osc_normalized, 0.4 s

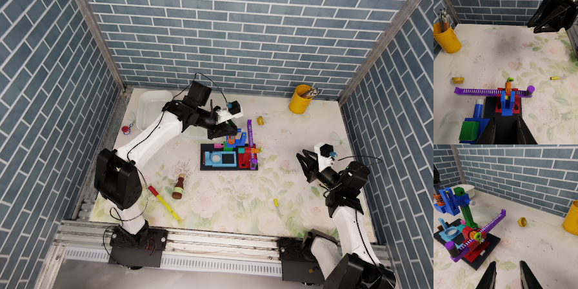R 297 -263 198, 79 58 -21, 59 -80 0, 26. L 349 -5 251, 11 -82 -56, -99 -12 -2, 22. Camera -107 35 911, 51 2 -86, 7 -100 2

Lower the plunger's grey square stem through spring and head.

[0.000, 0.000, 0.000, 0.000, 0.000, 0.000, 0.42, 0.014, 0.004, -0.033, -0.011, -0.019, -0.009, 0.77]
